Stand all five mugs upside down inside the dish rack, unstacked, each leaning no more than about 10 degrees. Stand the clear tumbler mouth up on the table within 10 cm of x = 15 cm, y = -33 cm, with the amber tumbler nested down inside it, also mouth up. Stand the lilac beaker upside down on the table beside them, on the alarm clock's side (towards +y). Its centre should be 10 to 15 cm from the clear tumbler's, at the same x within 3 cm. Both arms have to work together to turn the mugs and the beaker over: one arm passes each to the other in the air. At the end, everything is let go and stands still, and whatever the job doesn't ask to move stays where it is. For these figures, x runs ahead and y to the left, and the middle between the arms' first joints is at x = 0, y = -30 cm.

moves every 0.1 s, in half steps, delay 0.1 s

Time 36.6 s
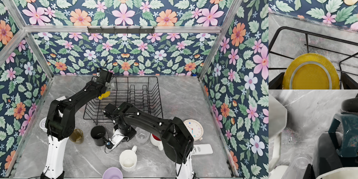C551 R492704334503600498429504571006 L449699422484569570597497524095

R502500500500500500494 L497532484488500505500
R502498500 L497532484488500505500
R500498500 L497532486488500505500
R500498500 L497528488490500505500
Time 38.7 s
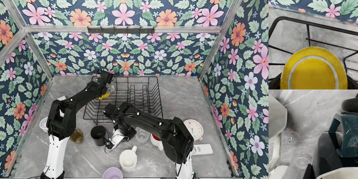C551 R492704334504600497429504571006 L449703419482573566597500525095

hold
R506492496498500498494
R509482491498502496494
R505476488500500500494
R499472488502500504494
R495474486504500506494
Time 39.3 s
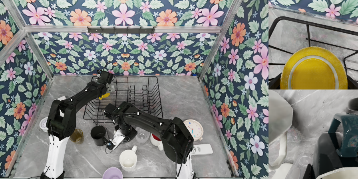C551 R494703332507600495429509570006 L449703419482573566597500525095

R497474484505500508494
R503464484504500506494
R509458483500502504494
R497440492503502516494 L501494492498502500500
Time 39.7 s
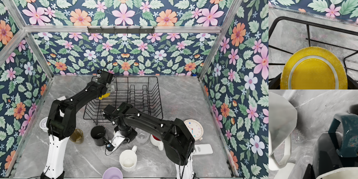C551 R494701330507600495429508570006 L449703419482573566597500525095

R478420503508500530494 L501490482494502500500
R465404512515500547494 L512460475497504488500
R461400517518500557494 L524432466501506478500
R467410512518500563494 L533404456505510462500
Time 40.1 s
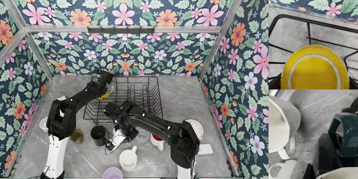C551 R492690329494600499429497570006 L449703418484574565597499525095

R473424512518498563494 L537386447509512449500
R475434510518496563494 L532392436508512443500
R469432512519496567494 L529408430506514439500
R459424515523496573494 L529424426504514438500
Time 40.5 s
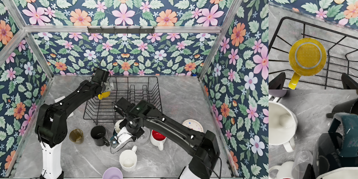C551 R494683328473596504433478571006 L453689409503573568595477520095

R455416517525494576494 L525430428504514438500
R451410519527492578494 L523424432506512435500
R447404522528492580494 L525418432508514435500
R446402528531490580494 L525412432510514435500
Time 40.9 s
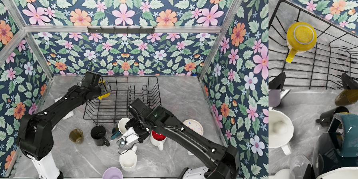C551 R495677327450586509442458570006 L455682397525570567586453517095

R444398534534488582494 L525412432512514435500
R445402544536488582494 L525412432512514435500
R447402552538488584494 L526412434514516435500
R452404557542490585494 L525416432514516435500
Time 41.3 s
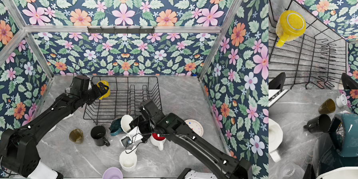C551 R494674330430570514455441567006 L457673386545559568570430514095

R458400561544490587494 L525420428514516435500
R462390561548488589494 L525426422514516435500
R466378558552488589494 L524430416514518435500
R471374552554486589494 L522432414516518435500
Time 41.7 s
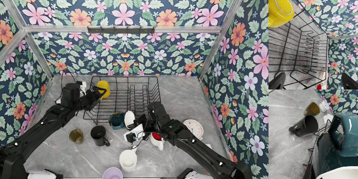C551 R493676338415549521475429565006 L459668374561542567549413510095

R477378546556486586494 L520432414516516435500
R483402541549488577494 L516434417516516437500
R490422537543490567494 L517438423516516443500
R496426526540492557494 L516442437515516455500
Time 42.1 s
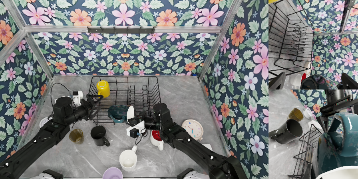C551 R491675344407527524493421561006 L460665362571522567523403508095

R497432520535492546494 L516450445514514463500
R497430512535494538494 L517458449512514469500
R496428506534494532494 L515470451510514475500
R498434504532494526494 L511474457511512479500
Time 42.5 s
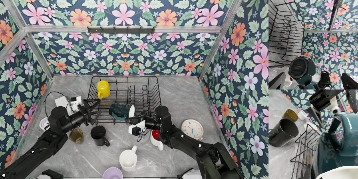C551 R491678347405517524502422562006 L461663356575511566509401506095

R500438502530494522494 L510474467511510483500
R500438502529496520494 L512478469509512487500
R500436500531496520494 L510480471509510489500
R500436500531496520494 L510486469507510491500
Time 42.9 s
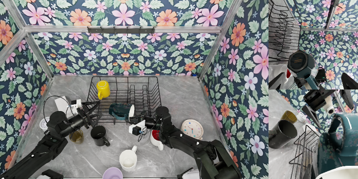C551 R491678347404516524503422562006 L461663354576506565504400506095

R500438500529496518494 L510490467507510491500
R502440500529496518494 L508488471508510493500
R502442500529498518494 L506486478508508493500
R500446500527498516494 L507482481510508495500
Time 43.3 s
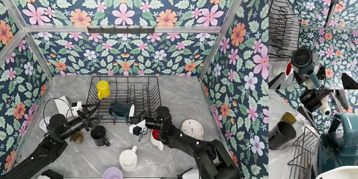C551 R491676347403513523504420561006 L462663351577506564502400506095

R498450502525500514494 L507482483510508495500
R498456502523500510494 L505484484510508495500
R500464504519502509494 L505484484508508495500
R500472504515502507494 L505486484508508497500
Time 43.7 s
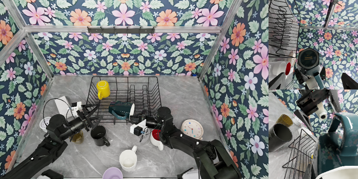C551 R491673347403508523506417556006 L462663351577504563501400506095

R500478504512502505494 L505486486508506497500
R500486502508502503494 L505490490506506498500
R500492502 L504496494
hold
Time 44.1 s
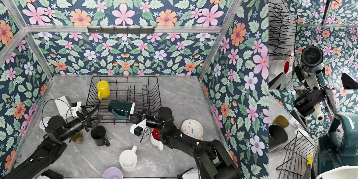C551 R490670347403504523509415552006 L462661349579501561500400502095

hold
hold
L498502502
hold
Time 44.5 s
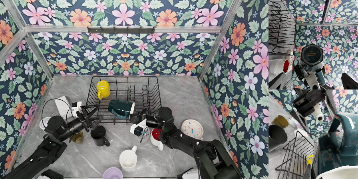C551 R490670347403504523509415551006 L463661349580501560500400502095

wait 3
L501484510510490497500
L503466518520480493500
L529476510520488493500
L550496501514496497500
L554510496510502499500
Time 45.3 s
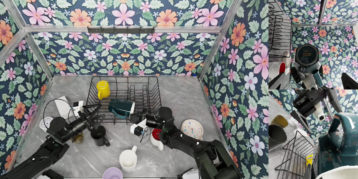C551 R491670347403504523509415551006 L468659348579496561497400497095

L541508509508498501500
L526502524508494501500
L522494535508492499500
L525482536510494499500
